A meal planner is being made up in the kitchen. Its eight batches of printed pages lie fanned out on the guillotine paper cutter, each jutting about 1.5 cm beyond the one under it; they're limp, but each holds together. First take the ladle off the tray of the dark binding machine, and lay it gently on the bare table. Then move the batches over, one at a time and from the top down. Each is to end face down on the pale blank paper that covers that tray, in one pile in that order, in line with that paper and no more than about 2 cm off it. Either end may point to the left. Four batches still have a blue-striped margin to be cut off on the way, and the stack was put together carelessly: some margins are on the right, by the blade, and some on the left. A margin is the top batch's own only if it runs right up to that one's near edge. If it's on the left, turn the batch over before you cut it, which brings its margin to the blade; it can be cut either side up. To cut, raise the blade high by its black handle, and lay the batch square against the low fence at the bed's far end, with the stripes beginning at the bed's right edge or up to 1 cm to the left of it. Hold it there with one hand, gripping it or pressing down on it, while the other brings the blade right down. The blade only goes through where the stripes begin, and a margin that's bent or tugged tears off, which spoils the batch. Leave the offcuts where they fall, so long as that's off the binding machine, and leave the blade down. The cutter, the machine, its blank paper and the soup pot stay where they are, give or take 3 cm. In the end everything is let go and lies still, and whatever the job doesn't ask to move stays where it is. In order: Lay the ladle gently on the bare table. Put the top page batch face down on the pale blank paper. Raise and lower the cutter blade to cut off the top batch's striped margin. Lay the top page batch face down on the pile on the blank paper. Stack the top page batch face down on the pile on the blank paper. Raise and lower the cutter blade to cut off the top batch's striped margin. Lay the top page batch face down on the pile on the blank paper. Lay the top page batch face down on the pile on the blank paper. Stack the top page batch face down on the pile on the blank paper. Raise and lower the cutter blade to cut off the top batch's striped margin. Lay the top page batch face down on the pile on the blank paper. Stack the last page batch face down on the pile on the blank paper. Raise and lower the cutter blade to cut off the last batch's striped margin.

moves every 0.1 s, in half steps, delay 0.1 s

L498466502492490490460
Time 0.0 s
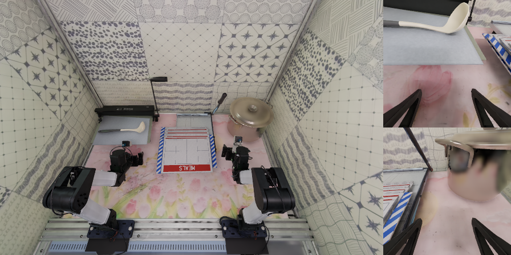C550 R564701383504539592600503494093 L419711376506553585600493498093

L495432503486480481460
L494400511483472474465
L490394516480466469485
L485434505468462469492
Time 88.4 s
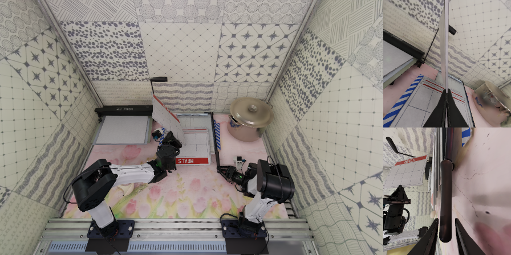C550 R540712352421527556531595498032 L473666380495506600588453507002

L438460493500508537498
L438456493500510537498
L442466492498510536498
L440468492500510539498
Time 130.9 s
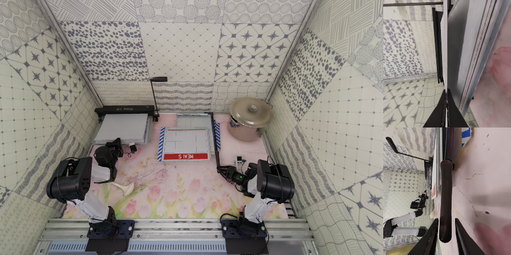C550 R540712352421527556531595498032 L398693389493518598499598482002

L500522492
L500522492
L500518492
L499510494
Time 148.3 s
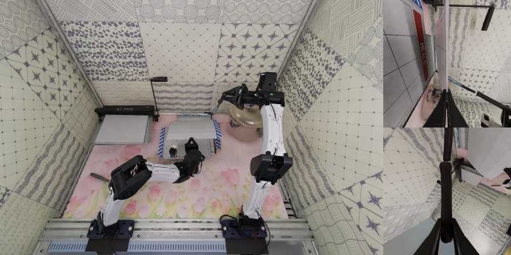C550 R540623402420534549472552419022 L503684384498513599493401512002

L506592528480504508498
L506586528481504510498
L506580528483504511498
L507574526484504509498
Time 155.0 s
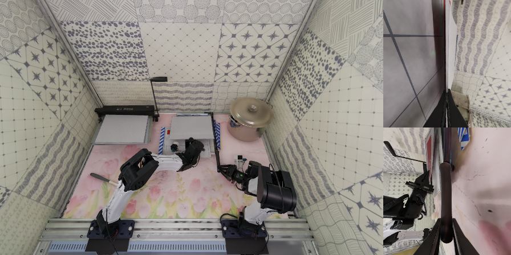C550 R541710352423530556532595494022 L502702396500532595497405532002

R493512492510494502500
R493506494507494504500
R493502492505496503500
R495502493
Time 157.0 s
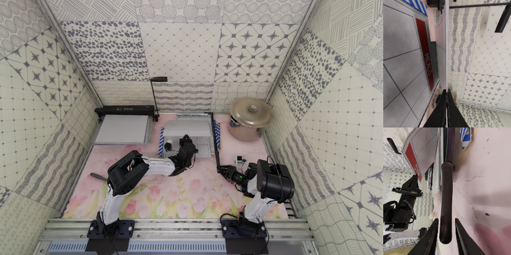C550 R540712352422527557532595499032 L493686390500517598499402517002

R499500496 L432442494511500496498
L422450492509500498498
L450464496507502497498
L454468496505502495498
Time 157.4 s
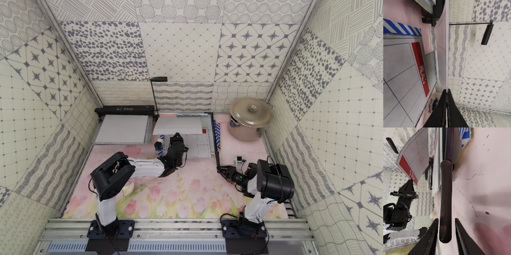C550 R540712352422527556531595498032 L480678389496515599498401515002

L450478494503504496498
L429482489
L446482495
L447482497
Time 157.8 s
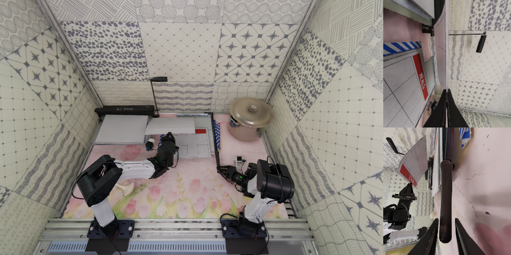C550 R540712352422527556531595498032 L469675386495515599497401515002

L447488497
L432492494500504498498
L449484500
L452484504505504497498
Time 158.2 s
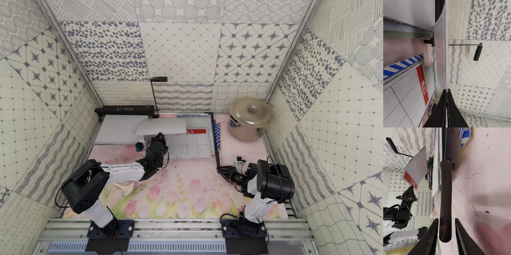C550 R540712352422527556531595498032 L457674385493515599496401515002

L448492503502506500498
L430498504502506502498
L450492506
L456490507504508501498
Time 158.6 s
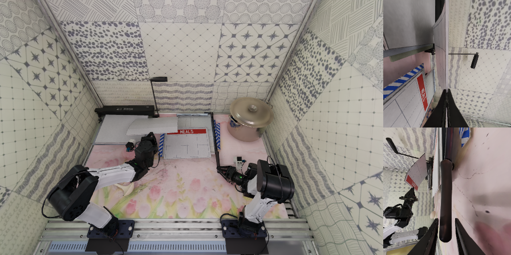C550 R540712352422527556531595498032 L445673385491515598496401515002

L451492508502508500498
L435492507502508502498
L423488508504506503498
L429492508503508505498
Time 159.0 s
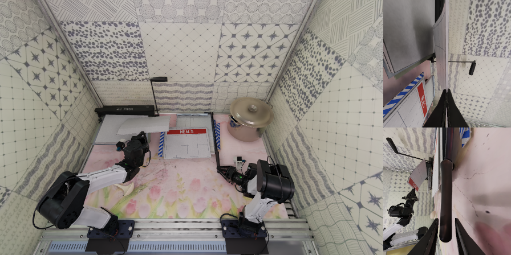C550 R540712352422527556531595498032 L433672385490515598495401515002

L441498508501510504498
L443498508501512504498
L441496510501512504498
L447496509501512504498
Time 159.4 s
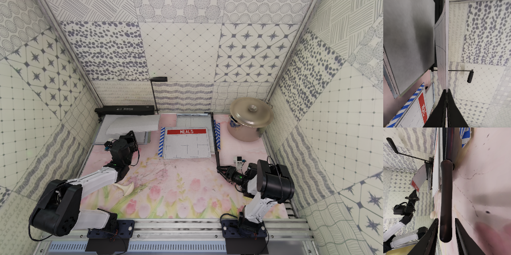C550 R540712352422527556531595498032 L419672386489516598496401515002

L449496512501512506498
L446498513501514506498
L459498512501514506498
L459500518501514504498
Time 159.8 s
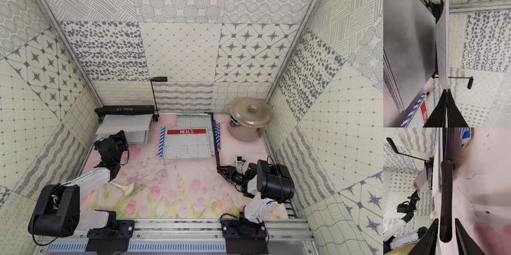C550 R540712352422527556531595498032 L406673387488517598497401517002

L461502522501514506498
L459516530499514504498
L456530536499510504498
L482542529504512503498
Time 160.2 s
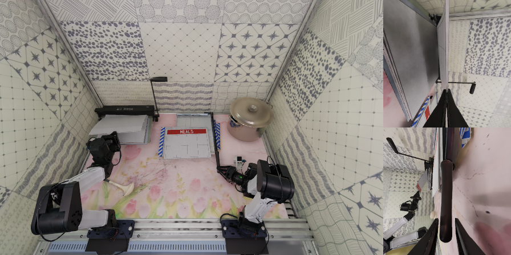C550 R540712352422527556531595498032 L397678388489522597498402522002

L500544518507512504498
L510524512512510502498
L509526504509508504498
L505522505512506502498
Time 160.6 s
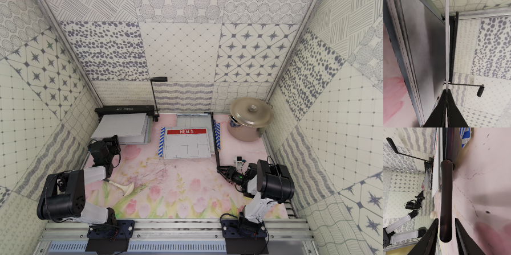C550 R540712352422527556531595498032 L396686388491524597498403524002

L504528503509506504498
L504528503505506503498
L503518505505504503498
L503512507506504501498
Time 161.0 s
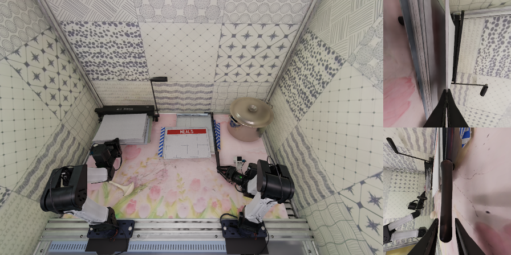C550 R540712352422527556531595498032 L397691387492523597499403523002

L503516507
L503520505
L503522505502504500498
L503522505500504502498
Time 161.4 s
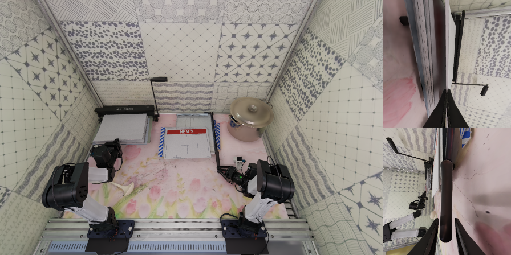C550 R540712352422527556531595498032 L397693387492523597499403523002

L504520503
L504518503
L504516503
L503516505
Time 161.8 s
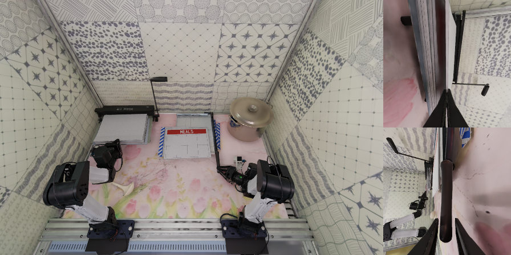C550 R540712352422527556531595498032 L397694387492523597500403523002

L503516505
L503516505
L504514503
L504508501
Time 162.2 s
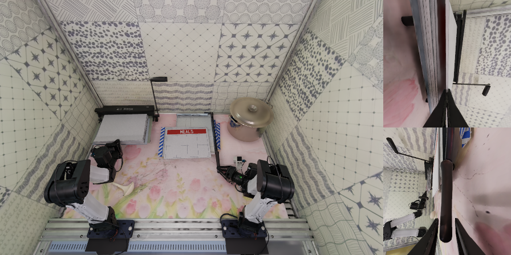C550 R540712352422527556531595498032 L396695388492522597501403522002

L504508501
L504508501
L504508499
L504506499
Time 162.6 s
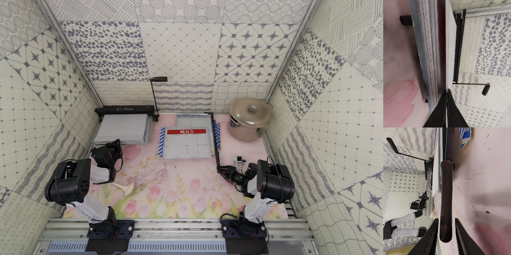C550 R540712352422527556531595498032 L397695388492522597501402522002

L504506499
L502506498
L502506498
L502506498
L502506498
L502506498
L502506498
L502506498
L500506498
L500506498
L500506498
L502504498
L500504498
L500504500
L500502500498500498514
L500502500498500498509
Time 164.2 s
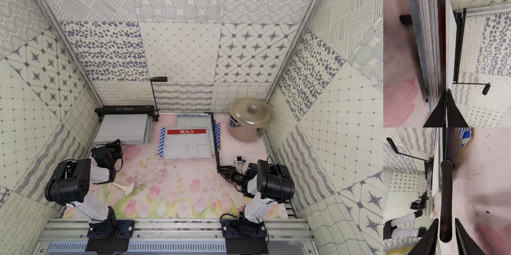C550 R540712352422527556531595498032 L397696388493523597501403523004

L498494498500500498506
L497490495
L499490477
L500488463
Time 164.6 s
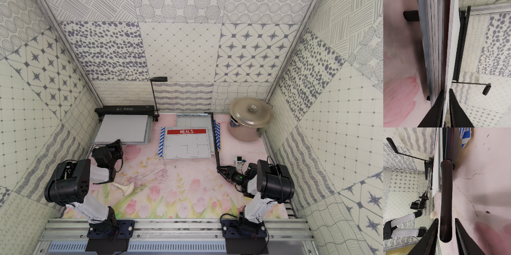C550 R540712352422527556531595498032 L398696387495525597498403525011

L514484444504498503535
L527470438509498504535
L526446452518496504519
L541442470522496505500
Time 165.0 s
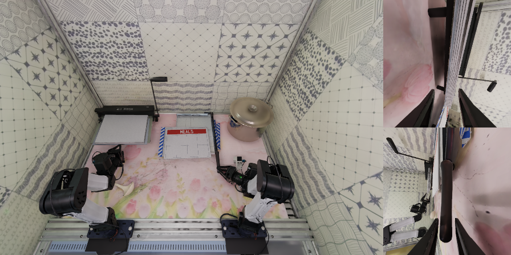C550 R540712352422527556531595498032 L404700375500531595497405531045

L549450482520492502500
L559460482516490501500
L533458489518486502500
L528454494518482502500
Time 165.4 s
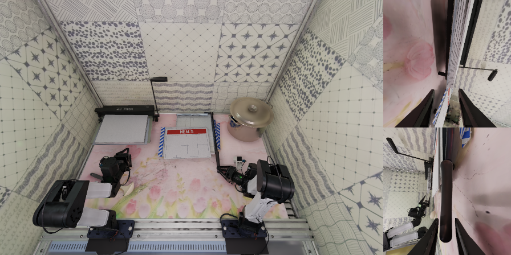C550 R540712352422527556531595498032 L417700370505532595498405532045

L536456495518482500500
L555456493518484500500
L533456497519482498500
L527456499519478498500
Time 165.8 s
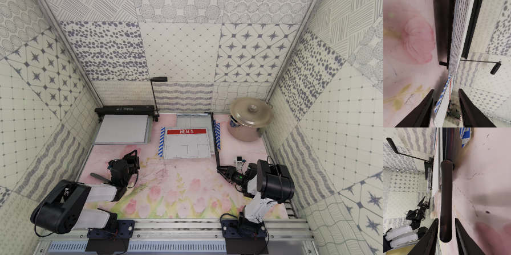C550 R540712352422527556531595498032 L429700367507533594498406533045

L535458501519478498500
L555458499518482500500
L537456508519482498500
L536452512519478496500
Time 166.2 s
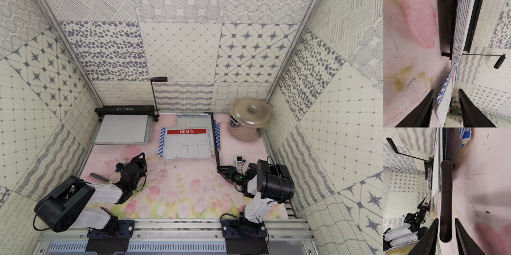C550 R540712352422527556531595498032 L439701364506533594500406533045

L543454511519478496500
L564458507519482496500
L545458509520482494500
L540460504520480494500
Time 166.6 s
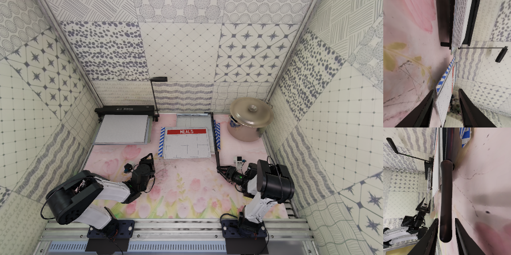C550 R540712352422527556531595498032 L450701363505532595501405532045

L547462500520480492500
L567464494520482492500
L547464498518482492500
L542468496518480492500
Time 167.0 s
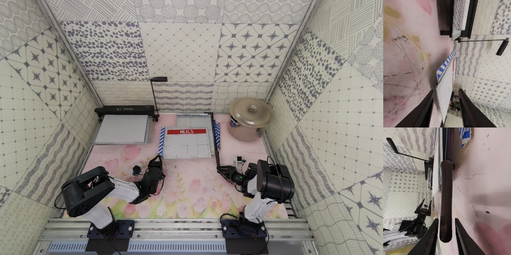C550 R540712352422527556531595498032 L461701360505530595502405530045

L544476493518480492500
L562484486516482493500
L549480490516484491500
L543486501516484493500
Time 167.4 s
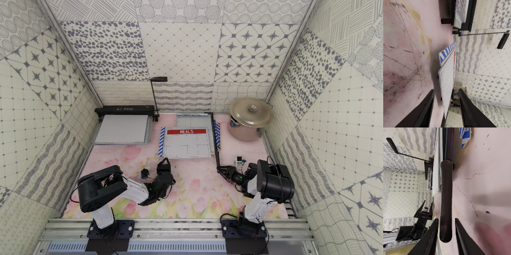C550 R540712352422527556531595498032 L472703357504528596502404528045

L545500507515484497500
L561510509514486501500
L550496506513490497500
L549492508516488493500
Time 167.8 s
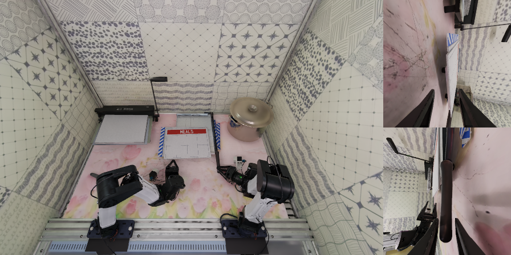C550 R540712352422527556531595498032 L481709357502527596506404527045

L551494511516486493500
L561502511516488493500
L562496515516488491500
L553488521517488489500
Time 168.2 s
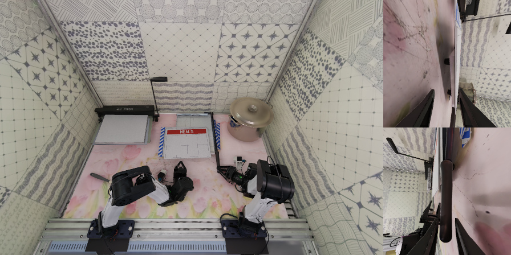C550 R540712352422527556531595498032 L490713358502525597506403525045

L544480524515486487500
L529478527513488486500
L517480528511488488500
L508480530511488488500
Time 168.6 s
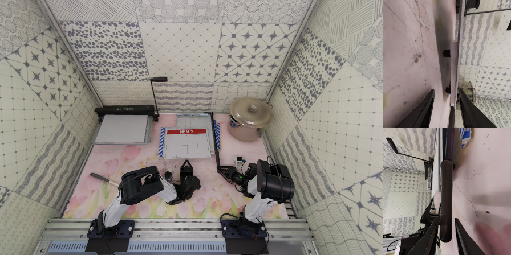C550 R540712352422527556531595498032 L497714361501522597502403522045

L505480526510490490500
L499480526508490491500
L497480526508492493500
L498480528508492493500
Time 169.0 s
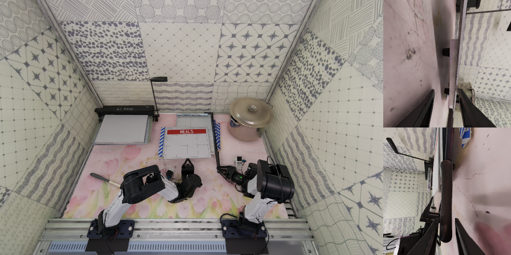C550 R540712352422527556531595498032 L498713363500522598500402522045

L500478531508492493500
L500478531508494493500
L501478525507494495500
L500480518507494495500
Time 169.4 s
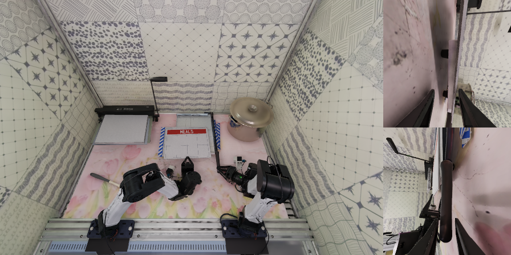C550 R540712352422527556531595498032 L497713366500523597499403523045

L501480513509494496500
L501480513509494496500
L501480513509494496500
L501478513509494496500
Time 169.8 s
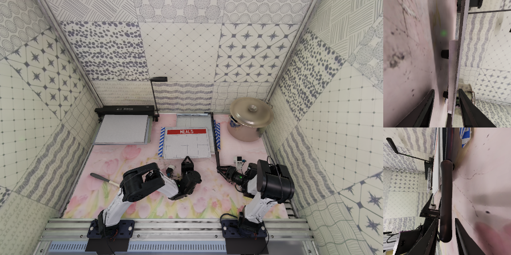C550 R540712352422527556531595498032 L498713366500523597499403523045

L500478510509494496500
L496482507507494495500
L495488505505494497500
L496494501
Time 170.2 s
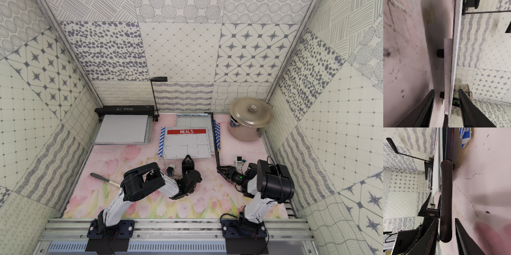C550 R540712352422527556531595498032 L498711368499520598497402520045

hold
hold
hold
hold
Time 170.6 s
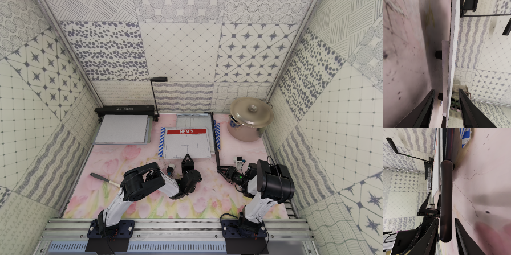C550 R540712352422527556531595498032 L497710368497519598496402519045

hold
L502494500500500500460
L504484501500500500460
L502478500500500500474
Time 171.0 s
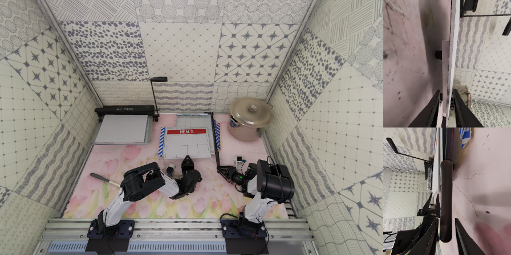C550 R540712352422527556531595498032 L497710368497518598496402518006

L502478498498502500494
L502478498
L503480496
L503478496
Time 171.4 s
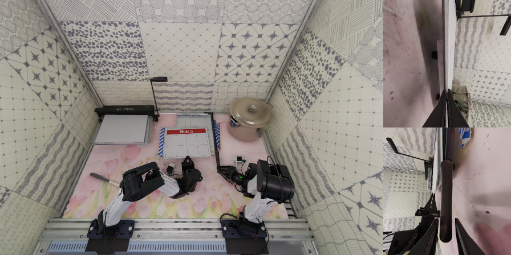C550 R540712352422527556531595498032 L497708368496518598498402518003

L502476498
L502450500509504498498
L504426503519504498498
L502390511526504495498
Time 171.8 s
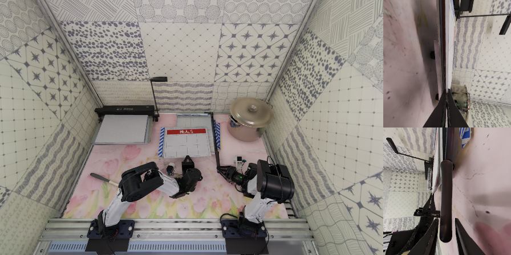C550 R540712352422527556531595498032 L498706368497516599499401516002

L499364516527502496498
L495384513520500494498
L496412507513500495498
L498444502509502496498
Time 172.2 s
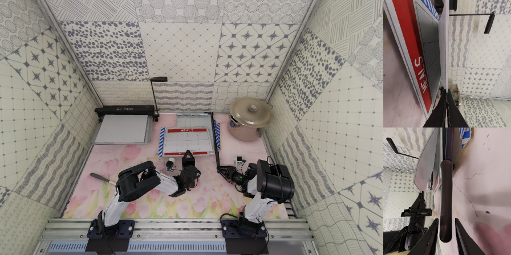C550 R540712352422527556531595498032 L498694370497507600499400507002

L500462500505502495498
L500464500506502493498
L500466500506502493498
L500468500504502493498
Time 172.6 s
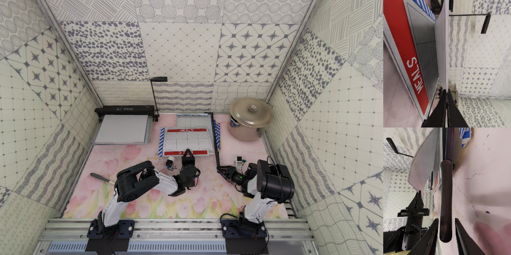C550 R540712352422527556531595498032 L498692370497506600500400506002

L500476500503502495498
L500488500
hold
L500508500
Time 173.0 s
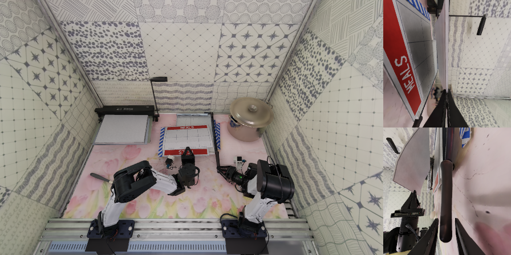C550 R540712352422527556531595498032 L498688371497504600496400504002

L500508500
L500508500
L500508500
L500506500
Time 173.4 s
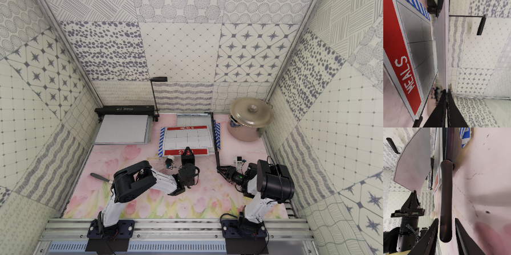C550 R540712352422527556531595498032 L498688371497505600497400504002

L502506500
L502506498
L502504498
L502504500
L502504500
L502504498
L500504500
L500504500
L500504500
L500504500
L496492501498500518498
L492480500499502535498
L483468503498502549498
L475452503499502553498
L468438506501500553498
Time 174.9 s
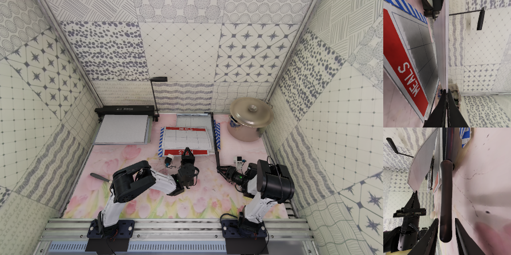C550 R540712352422527556531595498032 L496688371497506600517402506002

L466438505501500555498
L462444504498502559498
L460450506497502561498
L456448505497502561498
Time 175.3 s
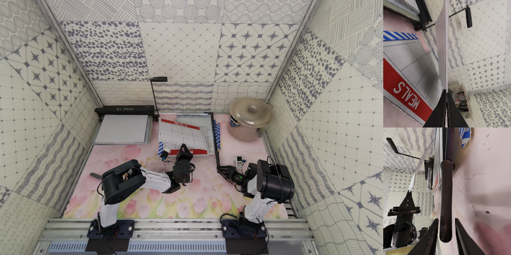C550 R540712352422527556531595498032 L490680372496505600542409507002

L456448507499502561498
L454450505497504561498
L452450506497504561498
L443446507497504561498
